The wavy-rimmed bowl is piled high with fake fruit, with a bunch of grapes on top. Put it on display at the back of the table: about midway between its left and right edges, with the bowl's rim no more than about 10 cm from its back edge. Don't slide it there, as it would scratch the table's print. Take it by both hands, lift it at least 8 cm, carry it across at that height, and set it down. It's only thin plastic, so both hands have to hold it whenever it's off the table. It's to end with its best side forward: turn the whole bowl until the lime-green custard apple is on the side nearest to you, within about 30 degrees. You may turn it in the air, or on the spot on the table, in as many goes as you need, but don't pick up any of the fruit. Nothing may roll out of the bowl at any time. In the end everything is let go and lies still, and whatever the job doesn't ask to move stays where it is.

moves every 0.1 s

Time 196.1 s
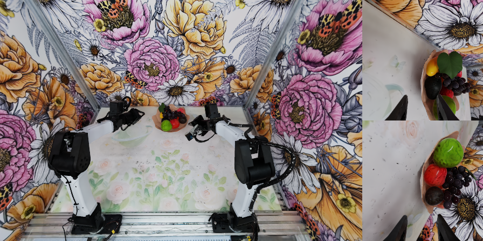C550 R515669384442569543448428546039 L440667404547555569569428510039

done
